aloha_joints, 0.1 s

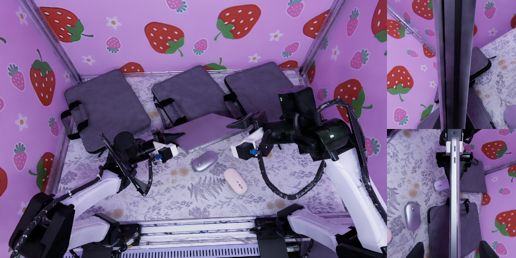R joints 23 64 82 -65 -38 -89, 204 -112 343, 26 77 -58, 70 26 67, 57. L joints -28 74 27 44 42 46, 265 39 232, 35 -94 -3, -69 -23 -69, 14. Camera -89 5 910, 49 -1 -87, -4 -100 -2
[-0.482, 1.295, 0.473, 0.775, 0.731, 0.799, 0.15, 0.395, 1.113, 1.424, -1.131, -0.663, -1.548, 0.61]

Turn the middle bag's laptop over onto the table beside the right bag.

[-0.482, 1.295, 0.473, 0.775, 0.731, 0.799, 0.00, 0.494, 1.106, 1.332, -0.950, -0.572, -1.434, 0.62]
